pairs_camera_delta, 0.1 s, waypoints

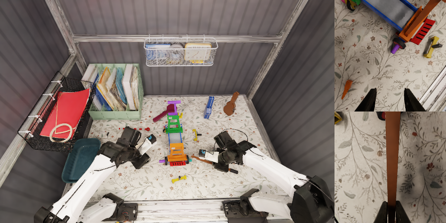R 246 272 833, -21 50 84, 27 -79 54, 10. L -105 220 762, 38 34 86, 64 57 -51, 37. Camera 894, 0 -63 -78

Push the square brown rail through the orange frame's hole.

R: position x=-28 y=-20 z=-11 rotation rx=+0.1 ry=-2.7 rz=+12.4 grip=-10 | L: position x=+37 y=-8 z=-23 rotation rx=+3.0 ry=+5.9 rz=-12.5 grip=-1
